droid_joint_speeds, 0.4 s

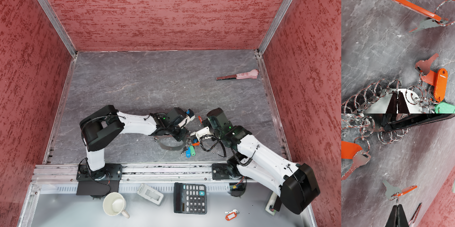R joints 36 47 23 -27 7 -88, 204 -186 84, 58 25 -78, 65 44 62, 1. L joints -61 107 57 -4 7 -16, 188 -90 25, 16 -56 -82, -77 -59 25, 2. Camera -189 -20 968, 46 0 -89, -1 -100 -1

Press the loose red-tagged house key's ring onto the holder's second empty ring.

[0.00, 0.00, 0.00, 0.00, 0.00, 0.00, 1.00, 0.05, 0.00, -0.03, 0.06, 0.14, 0.08, 1.00]
